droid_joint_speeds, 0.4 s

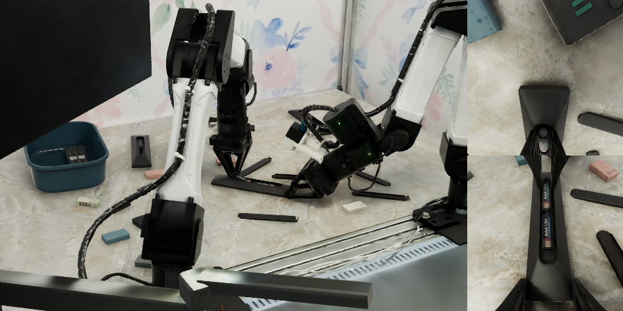R joints 54 87 15 34 10 8, 215 -59 15, 59 52 -62, 66 -75 0, 43. L joints -40 126 99 -64 2 -82, 313 28 32, -4 -3 -100, 67 -75 -1, 9. Camera -829 658 639, 80 -44 -40, -48 -88 1

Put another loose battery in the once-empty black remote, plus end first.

[0.00, 0.00, 0.00, 0.00, 0.00, 0.00, 0.64, 0.00, 0.00, 0.00, 0.00, -0.01, 0.00, 0.76]
